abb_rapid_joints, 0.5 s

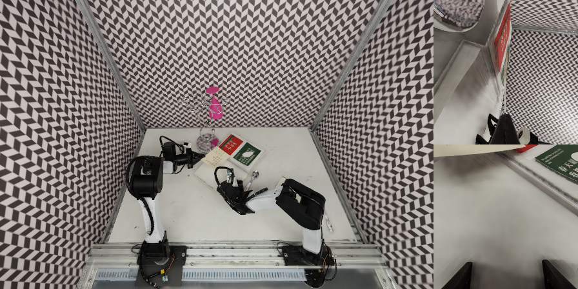R joints 58 112 53 11 41 32, 323 3 26, 81 7 -58, 14 -99 7, 65. L joints 0 122 63 30 70 -66, 451 151 88, 30 -94 -17, 14 -14 98, 1. Camera -108 61 881, 63 1 -78, 0 -100 -1
T_ROB_R: MoveAbsJ [57.6,112.5,53.5,10.9,40.9,31.6], vmax, fine, tool0;
T_ROB_R: g_MoveTo 65.0;
T_ROB_L: MoveAbsJ [0.4,122.1,62.6,29.5,70.3,-65.8], vmax, fine, tool0;
T_ROB_L: g_MoveTo 0.5;

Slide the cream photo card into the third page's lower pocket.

T_ROB_R: MoveAbsJ [57.2,113.3,53.1,8.6,39.2,32.0], vmax, fine, tool0;
T_ROB_L: MoveAbsJ [0.4,125.5,62.2,33.5,70.8,-67.0], vmax, fine, tool0;
T_ROB_L: g_MoveTo 0.0;
